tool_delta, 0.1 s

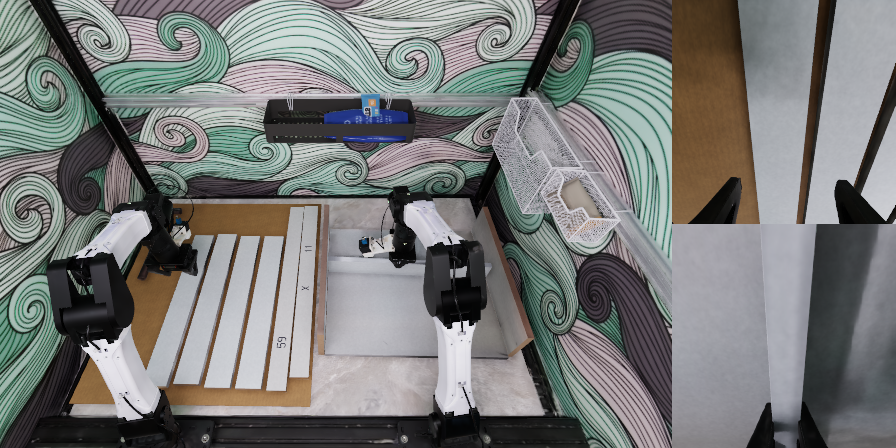R 169 822 551, 0 100 2, 5 -2 100, 15. L -429 802 509, 3 100 2, 100 -3 -3, 68. Camera 895, -1 76 65, 100 1 0

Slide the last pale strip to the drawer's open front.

R500479481501499499485 L469581443476494507508
